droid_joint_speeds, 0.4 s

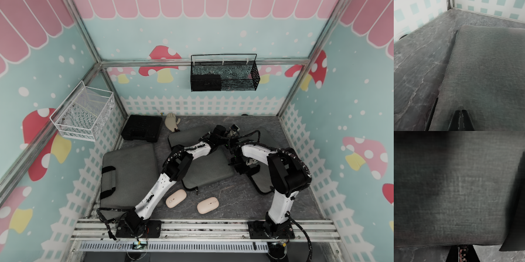R joints 22 108 66 -52 8 90, 292 -208 16, 0 -16 -99, -92 -38 7, 8. L joints -42 155 121 9 17 10, 502 -201 53, 47 -79 -39, -87 -50 -3, 0. Camera -124 34 883, 63 1 -77, 1 -100 0

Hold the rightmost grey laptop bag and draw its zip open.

[-0.01, 0.01, 0.01, -0.01, 0.00, 0.00, 0.92, 0.01, -0.05, -0.02, -0.06, 0.00, 0.00, 1.00]
